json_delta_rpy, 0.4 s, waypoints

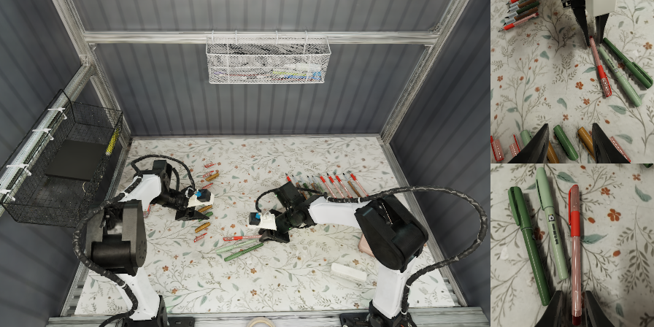R 271 0 15, -4 63 -77, 100 4 -1, 25. L 326 185 95, 4 -75 -66, -98 9 -17, 46. Camera -134 61 877, 64 -1 -77, -2 -100 -1

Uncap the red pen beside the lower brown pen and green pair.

{"right": {"position": {"x": 4.0, "y": 1.5, "z": -4.2}, "rotation": {"roll": -0.2, "pitch": -0.3, "yaw": 0.0}, "grip": 0.15}, "left": {"position": {"x": -0.1, "y": 0.0, "z": 0.0}, "rotation": {"roll": 0.1, "pitch": 0.1, "yaw": 0.0}, "grip": 0.49}}
